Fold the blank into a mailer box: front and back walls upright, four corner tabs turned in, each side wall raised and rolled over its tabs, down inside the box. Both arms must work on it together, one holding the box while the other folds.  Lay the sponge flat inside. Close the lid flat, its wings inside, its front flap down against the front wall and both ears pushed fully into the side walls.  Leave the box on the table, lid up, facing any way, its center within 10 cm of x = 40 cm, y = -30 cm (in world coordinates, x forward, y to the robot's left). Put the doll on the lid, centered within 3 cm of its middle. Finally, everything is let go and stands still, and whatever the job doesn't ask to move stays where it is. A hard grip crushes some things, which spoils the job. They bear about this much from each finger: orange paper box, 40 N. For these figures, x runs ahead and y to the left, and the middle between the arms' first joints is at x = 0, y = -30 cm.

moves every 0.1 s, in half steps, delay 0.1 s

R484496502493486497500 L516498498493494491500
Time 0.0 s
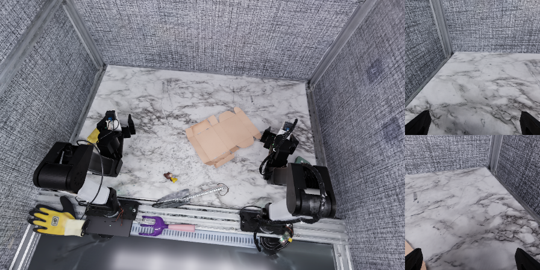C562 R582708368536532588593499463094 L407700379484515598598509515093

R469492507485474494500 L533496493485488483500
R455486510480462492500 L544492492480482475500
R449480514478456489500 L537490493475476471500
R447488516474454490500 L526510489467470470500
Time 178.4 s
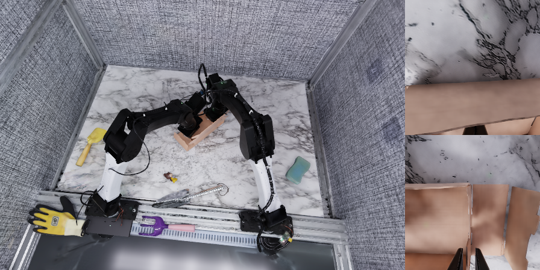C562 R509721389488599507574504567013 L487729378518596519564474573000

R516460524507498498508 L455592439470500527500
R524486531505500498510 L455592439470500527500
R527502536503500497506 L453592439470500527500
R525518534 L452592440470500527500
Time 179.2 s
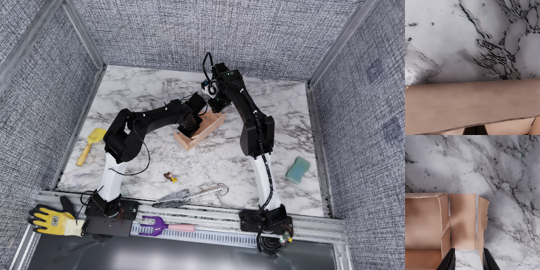C562 R513714397487598512573502568028 L487729378518596519564474573000

R508512518 L454592441470500527500
R508516518 L453592439470500527500
R508516512499500497500 L455592439470500527500
R509516506 L455592439470500527500
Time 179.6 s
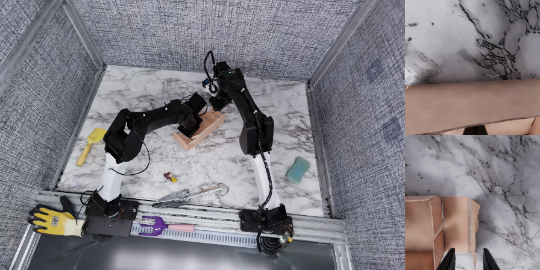C562 R514714400487598513573501568028 L487729378518596519564474573000

R506512502 L453592439470500527500
R504510501 L452592440470500527500
R503510503 L453592439470500527500
R503510503 L455592439470500527500
R503510503 L455592439470500527500
R503508503 L455592439470500527500
R503508503 L453592439470500527500
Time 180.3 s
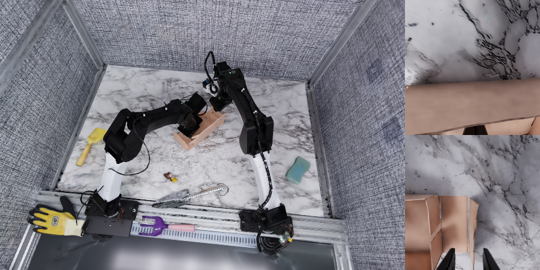C562 R515715400487598512573501568028 L487729378518596519564474573000

R503504503 L453592439470500527500
R502500505 L453592439470500527500
R500498504 L453592439470500527500
L455592439470500527500
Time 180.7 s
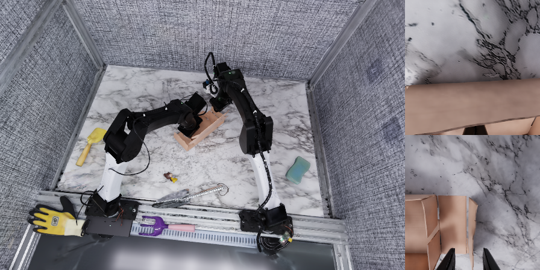C562 R515716400488599511573501568028 L487729378518596519564474573000

L455592439470500527500
L453592439470500527500
R500512500 L455592439470500527500
R498526499 L455592439470500527500
R500538496500500500496 L455592439470500527500
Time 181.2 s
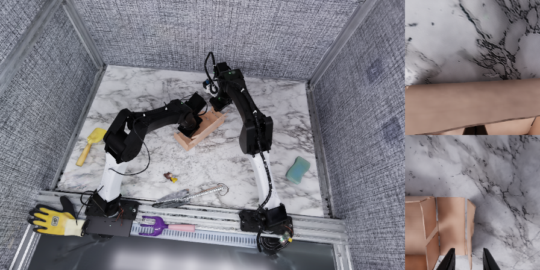C562 R515717401488599512573501568028 L487729378518596519564474573000

R499532497 L453592439470500527500
R496516505507500503495 L453592439470500527500
R494502510513498505500 L455592439470500527500
R493484512513500505500 L455592439470500527500
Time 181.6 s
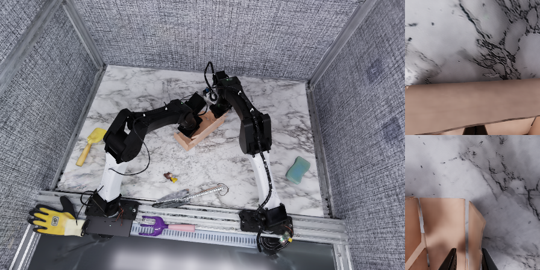C562 R516728398490599507573503568025 L487729378518596519564474573000

R494474510511500504500 L455592439470500527500
R494474510509500504495 L452592440470500527500
R495476507507500503495 L453592439470500527500
R497476501506500502495 L455592439470500527500
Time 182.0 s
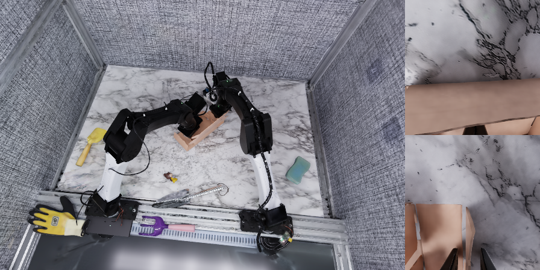C562 R516729400489599510573501568022 L487729378518596519564474573000

R498476499504500501495 L455592439470500527500
R498476499504500501495 L455592439470500527500
R497476501504500501495 L453592439470500527500
R498480499504500501495 L455592439470500527500
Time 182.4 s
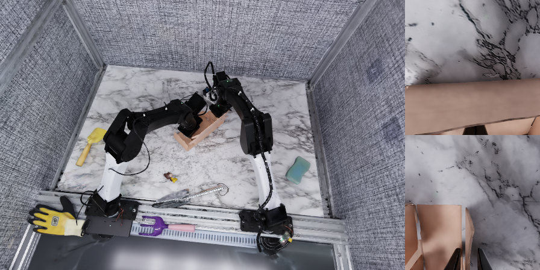C562 R516728400488599511573501568017 L487729378518596519564474573000

R498488499501500503495 L455592439470500527500
R499498497499500502495 L453592439470500527500
R498504499497500501495 L453592439470500527500
R498506499497500501495 L455592439470500527500
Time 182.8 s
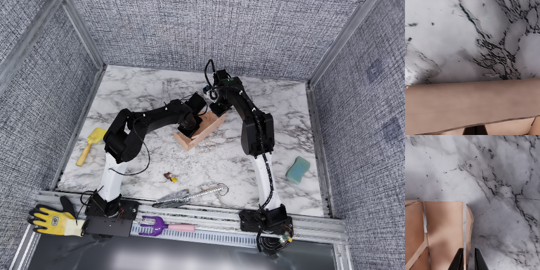C562 R516725400488598513573500568011 L487729378518596519564474573000

R498506499 L453592439470500527500
R498506499 L452592440470500527500
R497506501 L453592439470500527500
R497506501 L455592439470500527500
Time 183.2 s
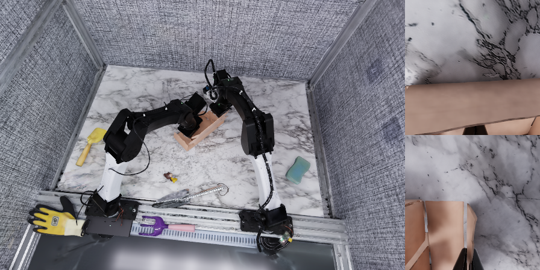C562 R515725400488598513573500568005 L487729378518596519564474573000

R498506499 L455592439470500527500
R501512498498500499495 L455592439470500527500
R501516496496500499495 L453592439470500527500
R504514500 L454592441470500527500
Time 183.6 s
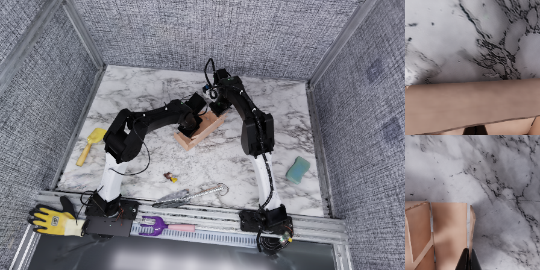C562 R514724400486598512573502568002 L487729378518596519564474573000

R506514500 L455592439470500527500
R506514500 L455592439470500527500
R504514500500498496507 L455592439470500527500
R504514500 L452592440470500527500
R501500496 L455592439470500527500
R498486493 L453592439470500527500
R495476491 L455592439470500527500
R495466490 L455592439470500527500
R492458488 L453592439470500527500
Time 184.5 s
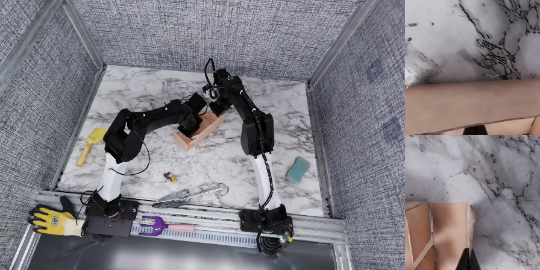C562 R514724400486598512573502568001 L487729378518596519564474573000

R489452485 L453592439470500527500
R485450479 L453592439470500527500
R478448474 L453592439470500527500
R471446469 L455592439470500527500
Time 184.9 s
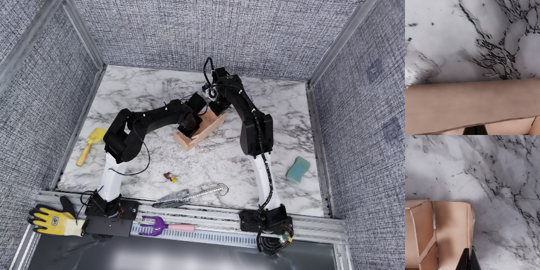C562 R514722400488598512573501568001 L487729378518596519564474573000

R469440464 L453592439470500527500
R469440464 L453592439470500527500
R464440460499500508500 L453592439470500527500
R459440456498500510500 L453592439470500527500
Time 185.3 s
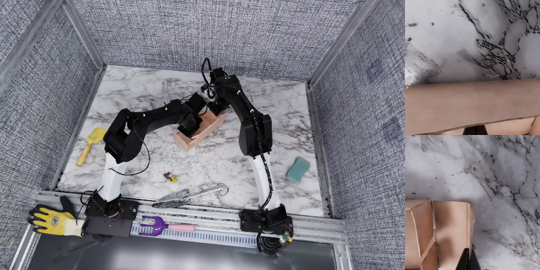C562 R514721399492599514573496568001 L487729378518596519564474573000

R456442453496498511500 L453592439470500527500
R458446453495498513500 L453592439470500527500
R454450452493498512500 L453592439470500527500
R451454449492498514500 L453592439470500527500
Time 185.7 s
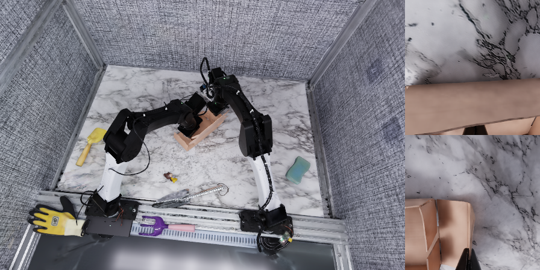C562 R513720399494599516573494568001 L487729378518596519564474573000

R448456445492498514500 L453592439470500527500
R450456446492498514500 L453592439470500527500
R451458449490498515500 L453592439470500527500
R453462449489500517500 L455592439470500527500
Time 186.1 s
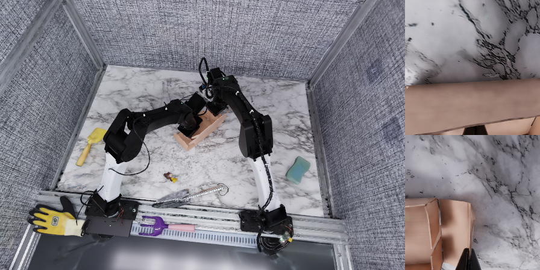C562 R513719398495598518573491568001 L487729378518596519564474573000

R454464452489500517500 L455592439470500527500
R454464452489500517500 L453592439470500527500
R454464452489498517500 L453592439470500527500
R456470453487498516500 L453592439470500527500
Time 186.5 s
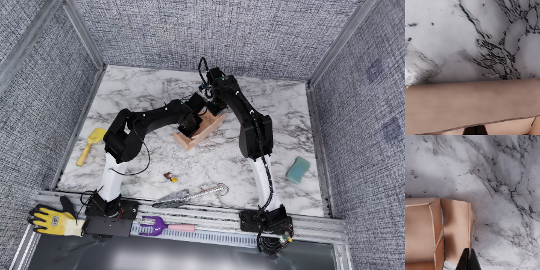C562 R512717398495598518573491568002 L487729378518596519564474573000

R462480459487498516500 L453592439470500527500
R470490467488500515500 L455592439470500527500
R483500478489500511500 L453592439470500527500
R501506496 L453592439470500527500
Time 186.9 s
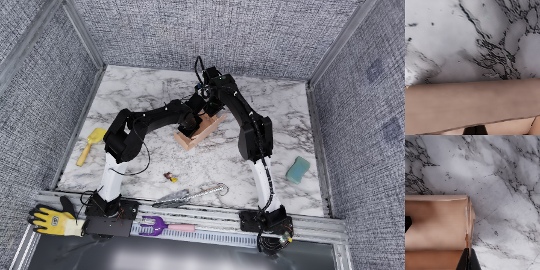C562 R506713392489598514573499568002 L487729378518596519564474573000

R509506504 L453592439470500527500
R509504504 L453592439470500527500
R509504504 L453592439470500527500
R509504504 L455592439470500527500
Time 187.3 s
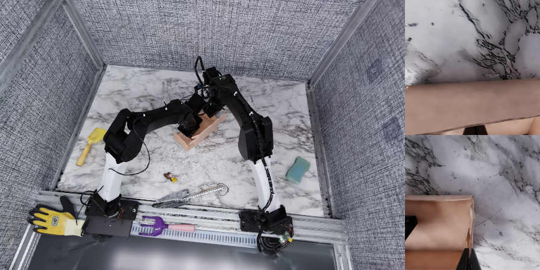C562 R506713392487598513573501568002 L487729378518596519564474573000

R507504503 L455592439470500527500
R507504503 L455592439470500527500
R507504503 L453592439470500527500
R506504502 L453592439470500527500
R506504502 L453592439470500527500
R504504501 L453592439470500527500
R506504502 L453592439470500527500
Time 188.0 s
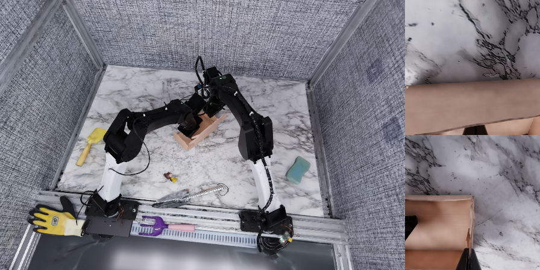C562 R506713392486598513573502568002 L487729378518596519564474573000

R504504501 L453592439470500527500
R506504502 L453592439470500527500
R504504501 L453592439470500527500
R504504501501500496514 L453592439473500524500
R504504501501500496507 L451592438477500521500
R502502505503500499508 L451592438477500519500
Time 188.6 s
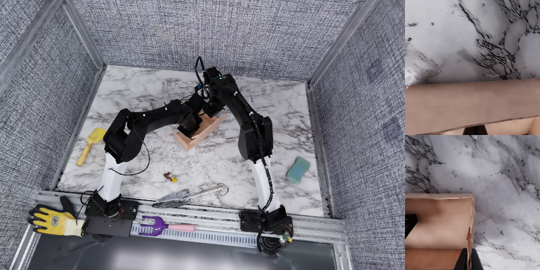C562 R506713391487598512573502568005 L487729378518596519563474573000

R499494514508502501500 L453590439478500517500
R495490517509502504510 L451592438478500517500
R493488517509502504508 L452592436478500517500
R487482510508502507509 L452592436476500516500
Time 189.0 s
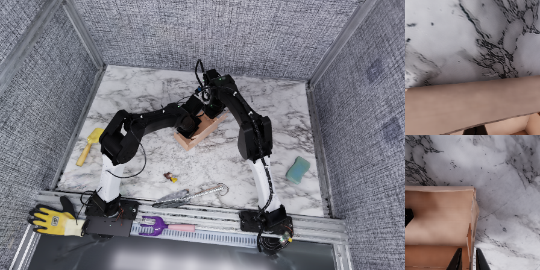C562 R507715389489599508573502569014 L487729378522594524562467571000

R482478497503500510506 L452592436476500516500
R478478489497500512500 L452592436473500519500
R476476484495502513500 L453592434470500522500
R475478482494502515500 L454592432469500524500
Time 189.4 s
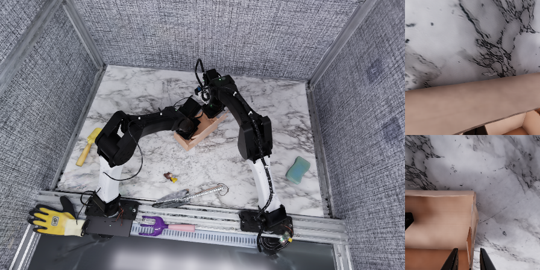C562 R506716390487599509573503569022 L487729378526592529561461569000

R475480482492502516500 L454592432467500524500
R473490481492502516500 L454594432467500524500
R474498479490502515500 L453594434466500525500
R476508480492502514500 L454592432466500525500
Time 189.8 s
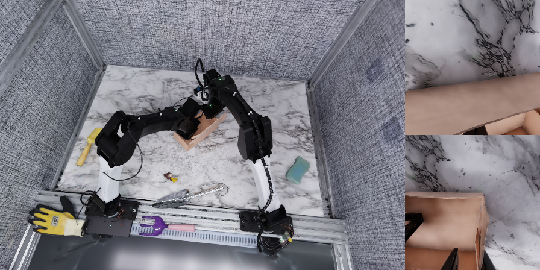C562 R504716389483598506573508568022 L487729378527592529561461569000

R478514480493502512500 L453592434466500525500
R478516485496500509500 L453592434466500525500
R479520487496500509500 L453592434466500525500
R482526486494500509500 L455592433466500525500
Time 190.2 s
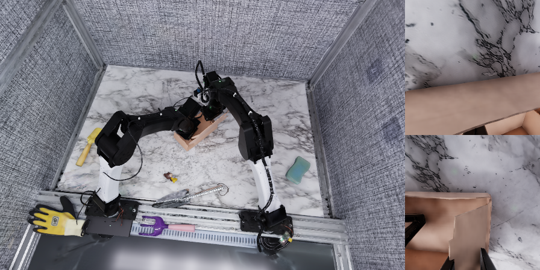C562 R504717388481598506573510568023 L487729378527592529561461569000

R482532486493500506500 L454592432466500525500
R482532486491500505500 L454592432466500525500
R482532486491500505500 L453592434467500524500
R480516486491500505500 L453592434466500525500
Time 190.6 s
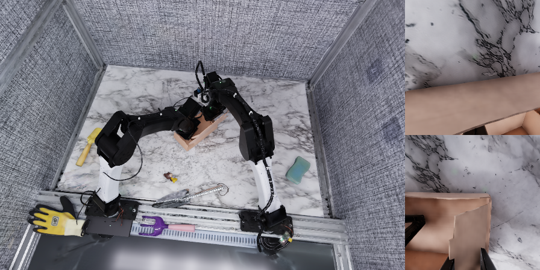C562 R504717388480598507573510568023 L487729378527592529561461569000

R479498483491500505500 L453592434466500525500
R479482483491500505507 L454592432466500525500
R477468482491500505507 L454592432466500525500
R478468485493500506505 L454592432466500525500
R484478487493500506500 L454594432466500525500
R490492487492502503500 L453592434466500525500
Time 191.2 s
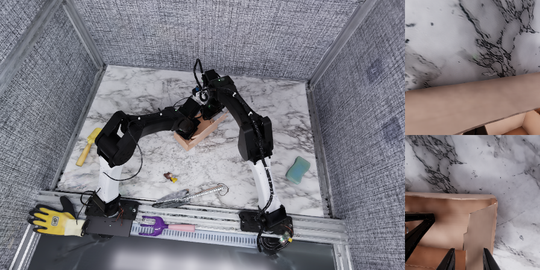C562 R502714387479598506572511569029 L487729378527592529561461569000

R499498497496502500500 L453592434466500525500
R504500506500502500500 L453592434466500525500
R504502506 L454592432466500525500
R507502509503502499508 L454592432466500525500
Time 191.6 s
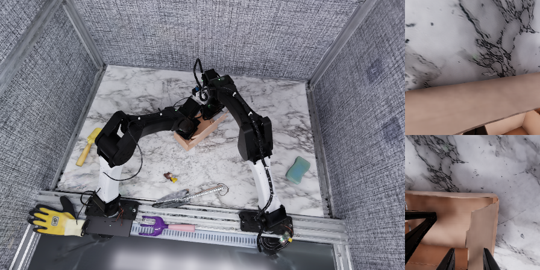C562 R502714387480598505572511568029 L487729378527592529561461569000

R509504510501502496508 L453592434466500525500
R512506513504500495505 L453592434466500525500
R516506515504500495505 L453592434466500525500
R517506517504500495505 L454592432466500525500
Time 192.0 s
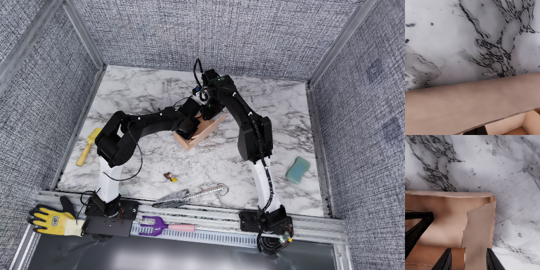C562 R502714387481598506572510568036 L487729378527592529561461569000

R518506520506500496500 L454592432466500525500
R515506517 L453592434466500525500
R508504514 L453592434466500525500
R503506508 L453592434466500525500
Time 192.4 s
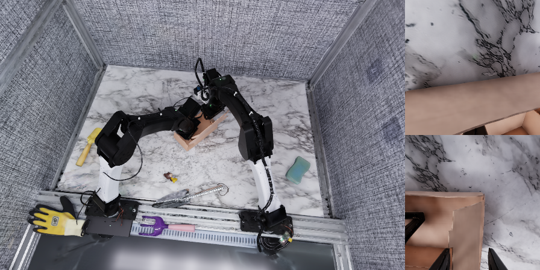C562 R504714389483598508572506569039 L487729378527592529561461569000

R503506503 L454592432466500525500
R503506503 L454592432466500525500
R503506503 L453592434466500525500
R503504503 L453592434466500525500
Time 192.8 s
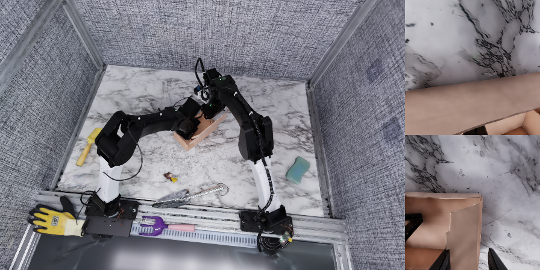C562 R505714390483598509572506569039 L487729378527592529561461569000

R504504501 L453592434466500525500
R502502501 L454592432466500525500
L453592434466500525500
L454592432466500525500
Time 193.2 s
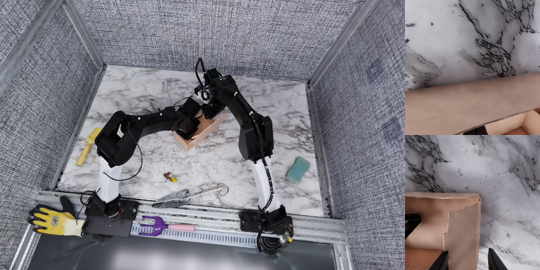C562 R505715390484598509572506569039 L487729378527592529561461569000

L453592434467500524500
R496498499 L454592432466500525500
R493494495 L453592434466500525500
R493468495 L454592432466500525500
R493440495 L453592434466500525500
R494442498 L454592432466500525500
R497460492 L454592432466500525500
R515490495493502497500 L454592432466500525500
